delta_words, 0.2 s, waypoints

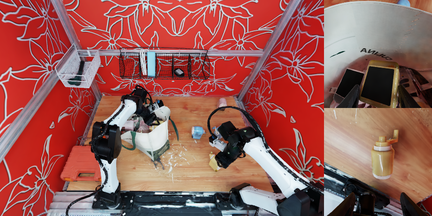R 317 741 291, 0 100 -1, 81 0 59, 66. L -30 726 529, 61 79 7, 33 -18 -93, 55. Camera 880, 0 76 65, 100 0 0

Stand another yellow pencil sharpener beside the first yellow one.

R right 0 open 1 L left 6 up 16 near 2 tipaway 1 tipright 1 close 41
